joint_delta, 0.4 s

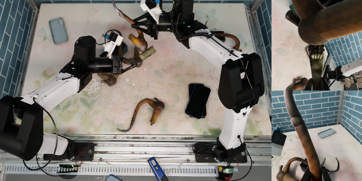R joints 22 121 93 6 -58 -14, 456 39 227, 13 97 -20, 99 -15 -7, 17. L joints -20 88 46 13 56 -38, 308 45 181, 17 -94 -28, -39 -33 86, 14. Camera -30 22 843, 34 2 -94, 1 -100 -1

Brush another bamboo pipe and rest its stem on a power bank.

R476499499495494499483 L501500500498502501486
